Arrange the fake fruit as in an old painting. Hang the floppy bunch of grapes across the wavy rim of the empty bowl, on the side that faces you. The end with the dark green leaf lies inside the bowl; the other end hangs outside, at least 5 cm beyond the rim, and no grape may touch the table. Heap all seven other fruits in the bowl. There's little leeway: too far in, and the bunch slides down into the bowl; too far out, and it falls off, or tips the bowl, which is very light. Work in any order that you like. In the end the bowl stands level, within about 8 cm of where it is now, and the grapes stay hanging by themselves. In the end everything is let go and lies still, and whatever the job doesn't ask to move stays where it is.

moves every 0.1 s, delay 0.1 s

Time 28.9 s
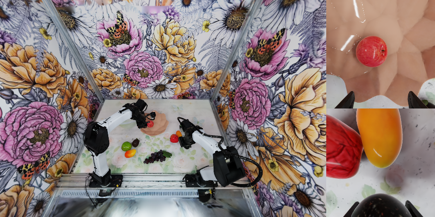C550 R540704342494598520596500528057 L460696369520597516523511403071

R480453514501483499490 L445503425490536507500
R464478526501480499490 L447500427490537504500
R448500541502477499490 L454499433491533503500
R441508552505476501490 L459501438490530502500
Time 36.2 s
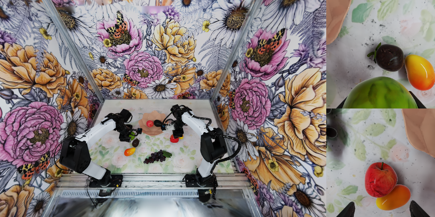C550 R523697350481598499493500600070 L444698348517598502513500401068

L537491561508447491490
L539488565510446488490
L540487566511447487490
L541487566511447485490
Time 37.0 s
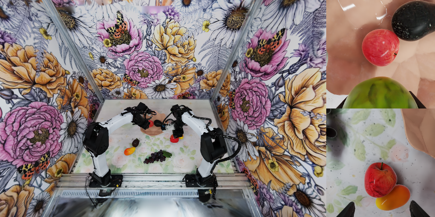C550 R523697351481598499493500600070 L470701377519594527589495455068

L541486568511458479490
L536495560510470484490
L530503552509481489490
L519509537507490494490
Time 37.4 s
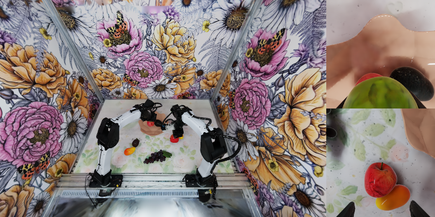C550 R523697351481598499493500600070 L483703393521590539597483485068

L512516526505494497490
L505518514503497499490
L501519507
L499518503
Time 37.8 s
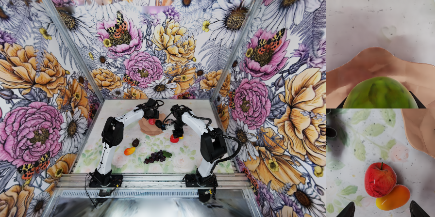C550 R523697351481598499493500600070 L487705400524586545597479488068

L497518500498499503490
L495517498497499503490
L495517497497499503490
L495517497497499503490
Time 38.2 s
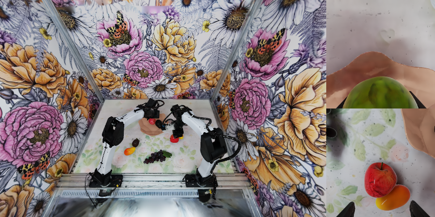C550 R523697351481598499493500600070 L487705401525585546597479488068

L495517497497499503490
L494517497496499504490
L494516495496499504490
L493514495496499504490
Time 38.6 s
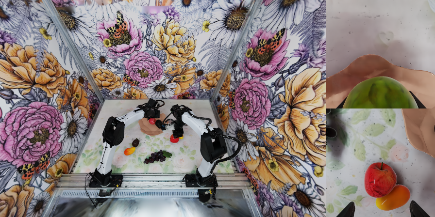C550 R523697351481598499493500600070 L488705402525584548597478488068

L492514494495499504490
L492514494495500504490
L492513493495500504490
L493514493495500504490
L493513493495500504490
L493513493495500504490
L492514493495500504490
L493513493495500504490
R501515499500500499524 L496507496497500502514
R503531499500500499524 L500500500500500500514
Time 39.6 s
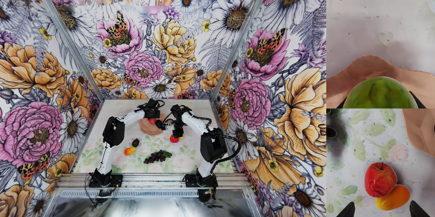C550 R523698350481598499493500600081 L488705402525584548597478488069

R503541499500500500513 L500500500500500500513
R501541504 L503487507504500497500
R498537509503500501500 L506455513508500495500
R496536510503500501500 L507434514509500494500
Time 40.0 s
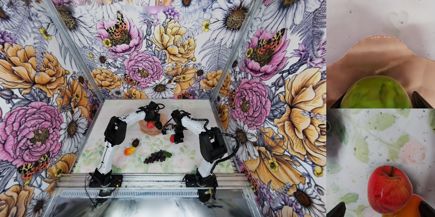C550 R525710348482598497494502600093 L486714398520590540598483489081

R496532509 L499421499509502495500
R497529508 L491412486510503495500
R497522507 L478423463508508499500
R498519506 L471432452507513502500
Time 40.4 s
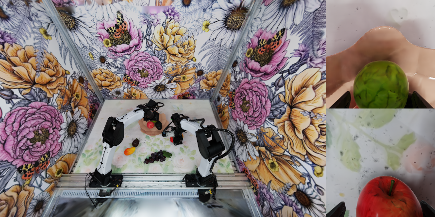C550 R525718349482598498494501600093 L481704391517592536598486489081

R498513504 L468445447506517503500
R499509503 L469456447505519504500
R499507502 L469462446504521504500
R500507500 L470463445504521503500
